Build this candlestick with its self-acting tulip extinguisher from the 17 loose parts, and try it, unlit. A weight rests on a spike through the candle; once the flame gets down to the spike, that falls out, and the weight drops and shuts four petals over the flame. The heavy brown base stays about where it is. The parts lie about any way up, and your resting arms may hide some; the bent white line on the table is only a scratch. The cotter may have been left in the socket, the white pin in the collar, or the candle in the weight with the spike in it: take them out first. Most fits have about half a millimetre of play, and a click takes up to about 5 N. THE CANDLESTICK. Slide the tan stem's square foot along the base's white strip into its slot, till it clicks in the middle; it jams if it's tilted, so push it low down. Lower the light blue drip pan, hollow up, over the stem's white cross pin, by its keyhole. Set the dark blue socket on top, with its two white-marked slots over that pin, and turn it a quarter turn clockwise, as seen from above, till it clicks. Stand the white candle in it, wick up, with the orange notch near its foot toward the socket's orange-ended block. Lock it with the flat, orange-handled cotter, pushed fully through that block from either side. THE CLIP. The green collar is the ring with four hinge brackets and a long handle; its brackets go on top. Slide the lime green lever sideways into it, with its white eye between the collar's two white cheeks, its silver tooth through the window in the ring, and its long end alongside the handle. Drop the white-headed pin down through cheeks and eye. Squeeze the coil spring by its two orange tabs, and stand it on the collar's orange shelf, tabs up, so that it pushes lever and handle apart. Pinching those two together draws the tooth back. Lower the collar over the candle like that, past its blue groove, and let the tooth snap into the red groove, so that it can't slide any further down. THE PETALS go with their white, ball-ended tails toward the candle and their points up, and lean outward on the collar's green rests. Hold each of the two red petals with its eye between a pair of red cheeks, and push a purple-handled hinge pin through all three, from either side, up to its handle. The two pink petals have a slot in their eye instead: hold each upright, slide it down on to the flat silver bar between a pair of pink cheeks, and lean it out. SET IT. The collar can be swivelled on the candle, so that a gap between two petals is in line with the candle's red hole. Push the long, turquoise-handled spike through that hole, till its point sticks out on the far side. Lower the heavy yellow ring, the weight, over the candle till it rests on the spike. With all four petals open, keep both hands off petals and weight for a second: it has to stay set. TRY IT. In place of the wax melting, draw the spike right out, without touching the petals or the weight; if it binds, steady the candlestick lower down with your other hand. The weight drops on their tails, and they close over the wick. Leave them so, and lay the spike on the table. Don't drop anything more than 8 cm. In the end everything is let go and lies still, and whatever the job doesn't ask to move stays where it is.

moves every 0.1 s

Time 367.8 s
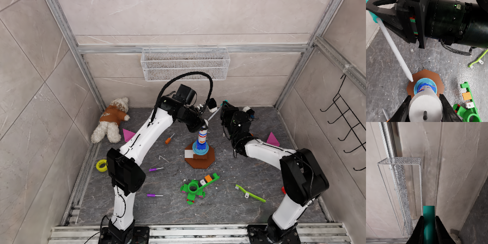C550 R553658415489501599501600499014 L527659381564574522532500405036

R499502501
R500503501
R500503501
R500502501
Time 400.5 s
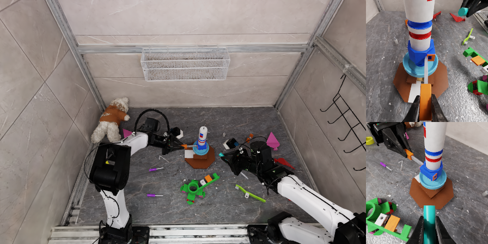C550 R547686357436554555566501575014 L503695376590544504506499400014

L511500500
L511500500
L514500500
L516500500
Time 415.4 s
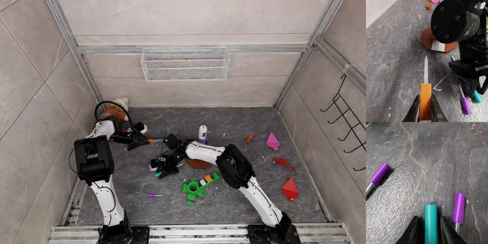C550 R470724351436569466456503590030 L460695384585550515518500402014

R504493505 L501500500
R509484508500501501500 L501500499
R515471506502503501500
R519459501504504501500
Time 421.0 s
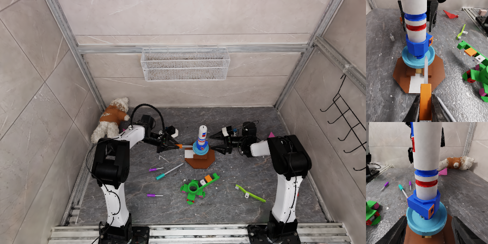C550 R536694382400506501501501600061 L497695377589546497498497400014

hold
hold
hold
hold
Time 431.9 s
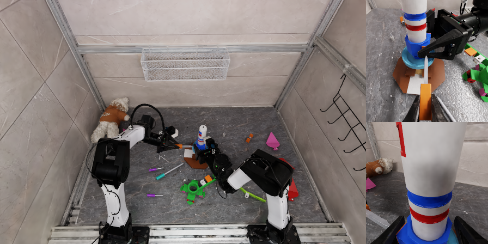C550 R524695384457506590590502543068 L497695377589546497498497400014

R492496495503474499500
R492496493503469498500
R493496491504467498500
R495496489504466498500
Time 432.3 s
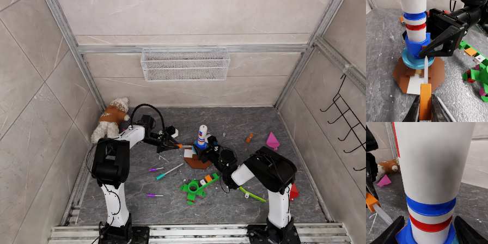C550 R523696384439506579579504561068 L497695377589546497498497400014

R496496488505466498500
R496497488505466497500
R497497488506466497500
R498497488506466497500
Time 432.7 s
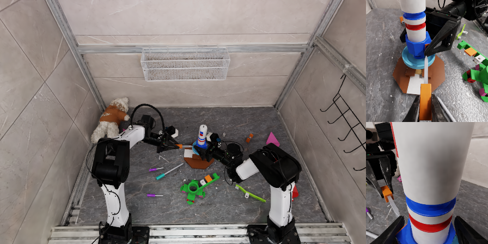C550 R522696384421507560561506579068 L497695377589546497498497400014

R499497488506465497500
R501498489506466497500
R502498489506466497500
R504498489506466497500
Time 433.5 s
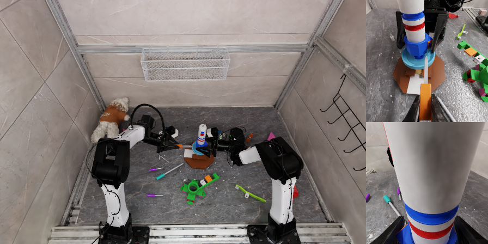C550 R520696382402511519520507598068 L497695377589546497498497400014

R509497493507491501500
R507497493507492501500
R506497493507492501500
R504497493506493501500
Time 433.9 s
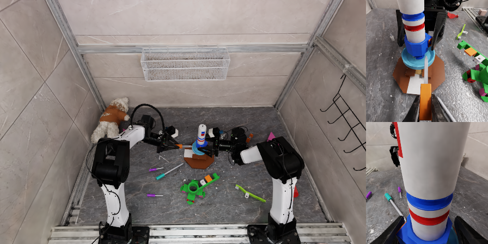C550 R522696382402511517518505598068 L497695377589546497498497400014

R501497493505494501500
R498497493504494501500
R496497493503495501500
R496497493501496501500
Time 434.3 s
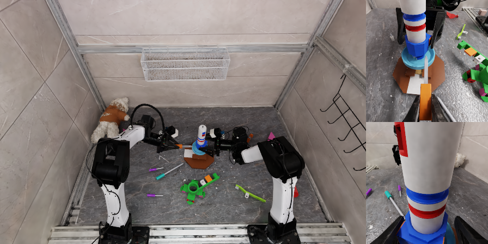C550 R523696382402510516516501599068 L497695377589546497498497400014

R496498494500497501500
R497498494500497501500
R497498495
R497499496
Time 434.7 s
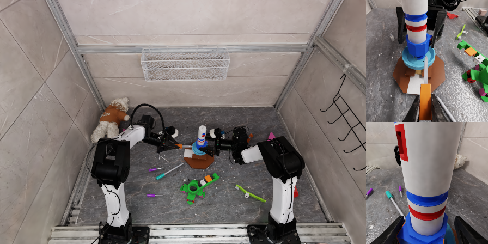C550 R523695382402509515515500599068 L497695377589546497498497400014

R498500497
R499501498
R499501498
hold
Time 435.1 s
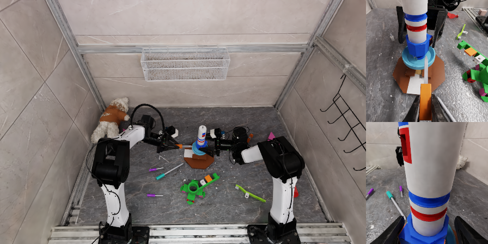C550 R523695382401509514514500599068 L497695377589546497498497400014

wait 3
R498501497499500501492
R497502495499501502492
R497502495499501502471
R499503496499501501475
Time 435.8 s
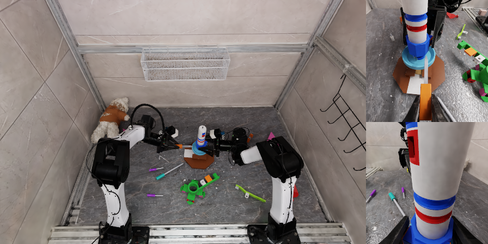C550 R522694380401507513513501599055 L497695377589546497498497400014

R501502499500502500482
R501502500500502500482
R501503500500502500482
R501502500
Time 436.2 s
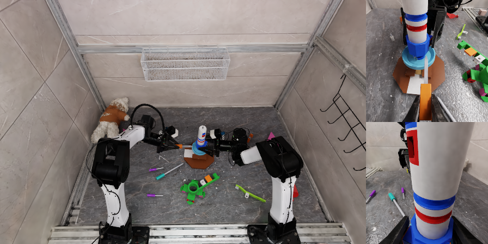C550 R522694380401507513513501599055 L497695377589546497498497400014

R500502500
R500502499
R500502500
R500502500
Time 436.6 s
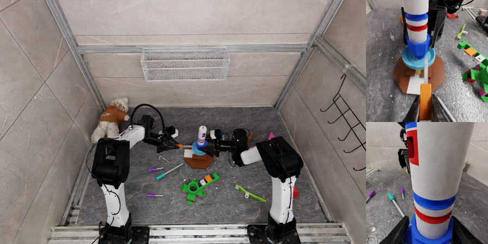C550 R522694380401506514514500599055 L497695377589546497498497400014

R500502500
R500502500
R500502500
R500502500
R500502500
R500502500
R500502500
R500502500
R500502500
R500502500
R500502500
R500502500
R500502500
R500502500
R500502500
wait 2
R500501500499503500490 L496500501
R500500500500506500490 L492500502
R500500501500512500490 L490500502
R500500501500516500490 L489499502
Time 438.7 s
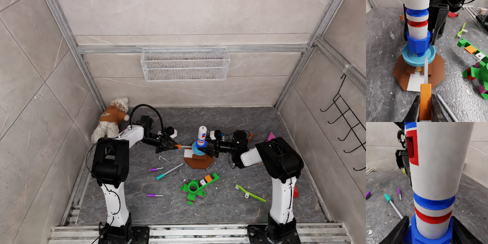C550 R522694380402506521521499598055 L495696377589546497498497400014

R500500502499513500490 L493497502
R500500502499514501490 L494495502
R500500502498515501490 L494495502
R501500502499513501490 L494495502
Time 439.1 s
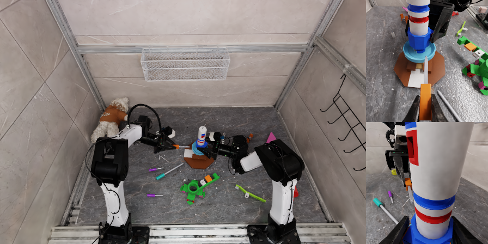C550 R522694381407506535535498594055 L493697377589546497498497400014

R501501502498514501490 L496495501
R500500502498516501490 L498495501
R501500502498519500490 L500495501
R501500503498520500490 L500494501
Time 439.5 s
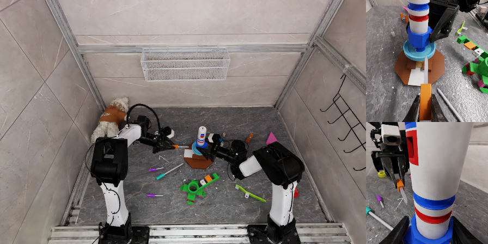C550 R522694381414506550550498586055 L492697377589546497498497400014

R501501503498521501490 L500494501
R502501503499521501490 L500495501
R502500502499521501490 L500496501
R503501503498521501490 L500498500
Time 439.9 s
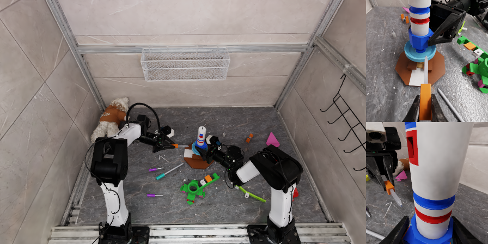C550 R522694381426506567567498574055 L492696378589546497498498400014

R502501503498521501490
R503501503498521501490
R503501503498521502490
R504501503498521502490
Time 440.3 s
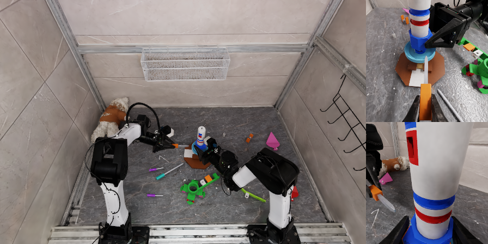C550 R523694381442506582582497558055 L492695377589546497498497400014

R504501503498521502490
R503501503498521502490
R503501503498521502490
R503501503499521502490
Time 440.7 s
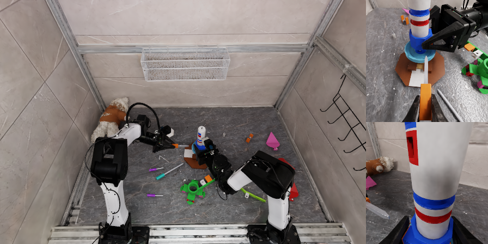C550 R523694382461507592592498539055 L492695377589546497498497400014

R503501503499521502490
R503501503499520502490
R502501502499514501490
R502501502500508501490
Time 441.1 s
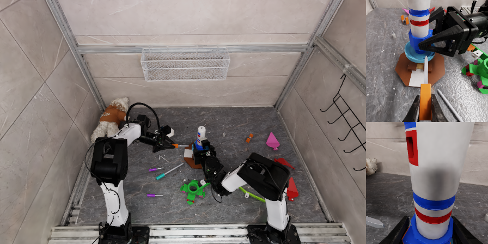C550 R523694382477507597597498523055 L492695377589546497498497400014

R501501502500504501490
R501500502500503502490
R501500502500503502490
R501501502500503502490
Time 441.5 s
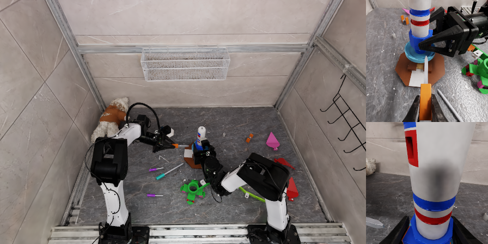C550 R523694382478507597598498522055 L492695377589546497498497400014

R501500502
R501501502
hold
hold
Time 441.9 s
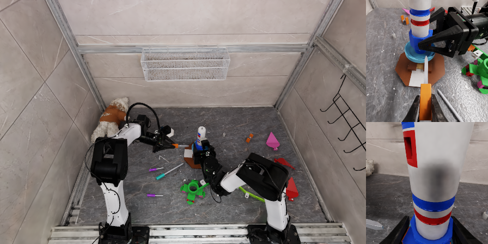C550 R523694382480507598598499520054 L492695377589546497498497400014

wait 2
R500500501
R500500500
R500500500500500500521
R500500500500500500521
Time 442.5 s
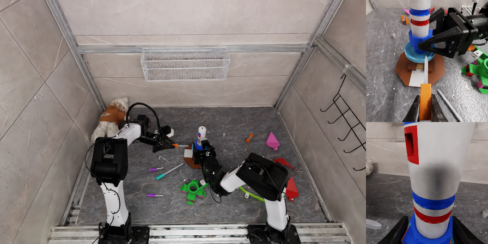C550 R524696382481508598598498519065 L492695377589546497498497400014

R500499500500500500517
R497489500503498503500
R495482500505497505500
R495482500505497505500
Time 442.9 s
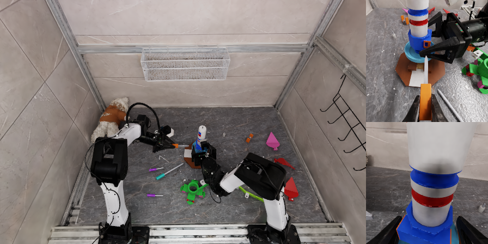C550 R525699382483511598598495518074 L492695378589546497498498400014

R495483500504497505500
R495485500504497504500
R496488500503498503500
R498489500502498502500
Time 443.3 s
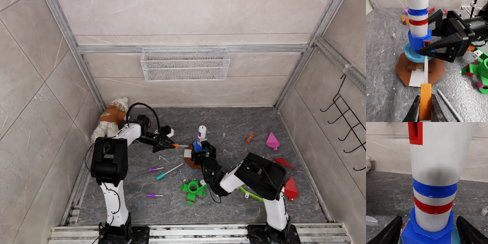C550 R524696382481508598598498519074 L492695377589546497498497400014

R499492500
R500495500
hold
R501504500
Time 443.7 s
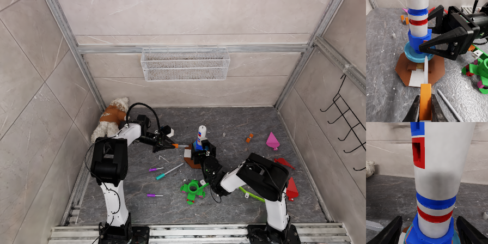C550 R523694382480506598598499520074 L492695377589546497498497400014

R502504500
R502504500
R502504500
R502504500
R501504500
R501503500
R500503500
R500503500
R500503500
R500502500
R500502500
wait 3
R501501494
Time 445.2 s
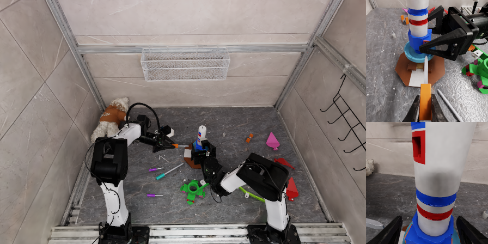C550 R523695382480507598598499520074 L492695377589546497498497400014

R502500488
R503499482
R503493480
R504487481503502504500
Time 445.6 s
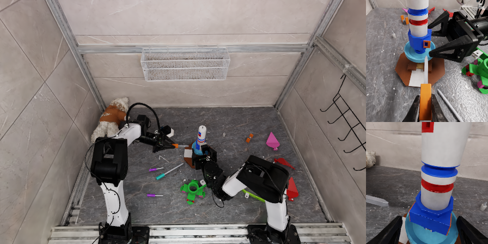C550 R524698376478511597597495523074 L492695377589546497498497400014

R504484485504503505500
R504484488504503505500
R504485493503503505500
R504486493503503505500
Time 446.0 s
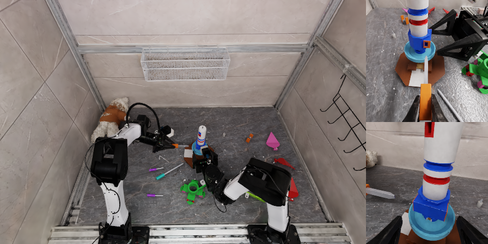C550 R525697372478510597597495522074 L492695377589546497498497400014

R504486493503503505500
R503488491503502505500
R503487490503502505500
R503486493503502505500
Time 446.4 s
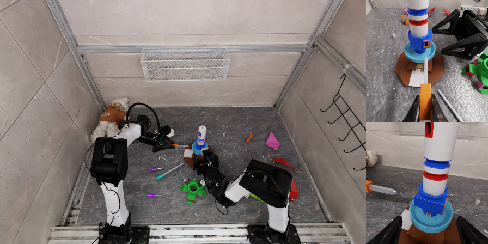C550 R525698370479510597597494522074 L492695377589546497498497400014

R503486495503502505500
R502486498503502506500
R502488499503502505500
R501488499503502505500
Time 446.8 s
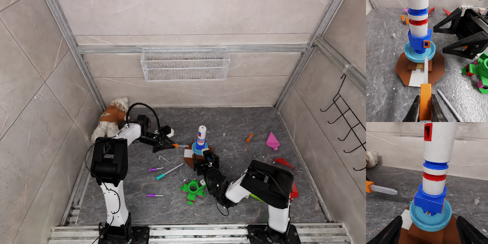C550 R526697369479510597597495522074 L492695377589546497498497400014

R501488499503502505500
R501490499502502504500
R501493500501501503500
R501496500
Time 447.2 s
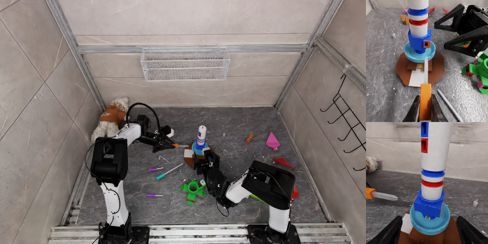C550 R526694369480507598598497520074 L492695377589546497498497400014

hold
hold
R500502500
R500502500
